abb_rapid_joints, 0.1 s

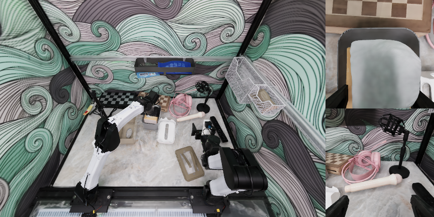R joints -3 90 11 74 -4 -1, 366 -308 142, 100 2 -9, 3 -100 1, 93. L joints -33 140 130 -55 -11 -21, 498 17 96, 45 -6 -89, -16 -99 -2, 85. Camera -58 -63 799, 65 0 -76, 0 -100 0
T_ROB_R: MoveAbsJ [-2.5,90.3,10.9,74.0,-3.7,-0.8], vmax, fine, tool0;
T_ROB_R: g_MoveTo 92.8;
T_ROB_L: MoveAbsJ [-33.2,139.9,129.8,-55.1,-11.3,-21.3], vmax, fine, tool0;
T_ROB_L: g_MoveTo 85.3;

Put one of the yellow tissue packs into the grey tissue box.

T_ROB_L: MoveAbsJ [-33.1,139.7,126.8,-52.9,-10.6,-21.3], vmax, fine, tool0;
T_ROB_L: g_MoveTo 84.1;
